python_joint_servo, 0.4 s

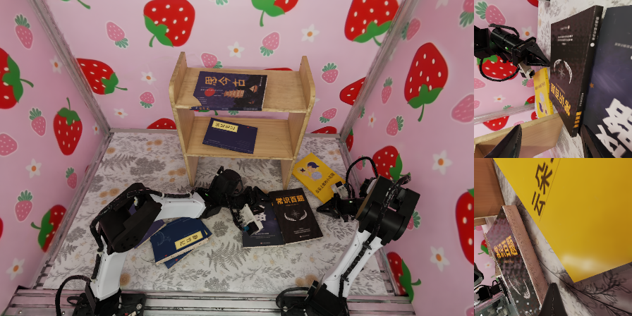R joints -34 125 77 -60 -45 -24, 333 -390 18, 23 71 -67, -21 -63 -74, 0. L joints -48 121 73 17 30 103, 302 -165 104, 11 -89 -43, -12 42 -90, 60. Camera -120 -62 872, 64 0 -77, 1 -100 1
right.servo_j([-0.597, 2.186, 1.348, -1.042, -0.792, -0.420])
right.gripper.move(0.000)
left.servo_j([-0.846, 2.113, 1.275, 0.304, 0.526, 1.796])
left.gripper.move(0.060)

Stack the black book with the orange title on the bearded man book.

right.servo_j([-0.597, 2.211, 1.315, -1.014, -0.827, -0.436])
left.servo_j([-0.831, 2.238, 1.221, 0.536, 0.683, 1.879])
